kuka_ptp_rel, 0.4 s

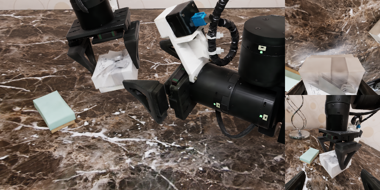R joints 55 87 14 66 3 -12, 226 -3 141, 62 78 -11, 78 -59 20, 95. L joints -35 108 85 -60 13 -31, 292 59 97, -2 -26 -97, -7 -96 26, 76. Camera -146 9 397, 76 0 -65, 0 -100 -1

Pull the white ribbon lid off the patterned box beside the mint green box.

R: PTP_REL {A1 -0.02, A2 0.29, A3 -0.02, A4 0.00, A5 -0.04, A6 0.00}
L: PTP_REL {A1 3.78, A2 -2.15, A3 0.90, A4 -5.62, A5 7.57, A6 25.28}
L: GRIP(72.0)
